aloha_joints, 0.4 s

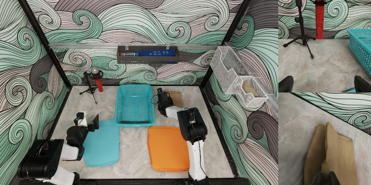R joints 15 128 79 10 31 -17, 561 -235 51, 79 -31 -53, 2 -84 53, 9. L joints 0 91 12 72 7 -2, 369 283 127, 99 -12 -12, -12 -99 6, 90. Camera -89 -14 885, 65 -1 -76, 0 -100 1
[0.001, 1.584, 0.212, 1.252, 0.122, -0.029, 1.00, 0.267, 2.231, 1.382, 0.179, 0.541, -0.290, 0.10]

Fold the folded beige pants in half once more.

[0.001, 1.584, 0.212, 1.252, 0.122, -0.029, 1.00, 0.265, 2.258, 1.373, 0.179, 0.536, -0.292, 0.00]
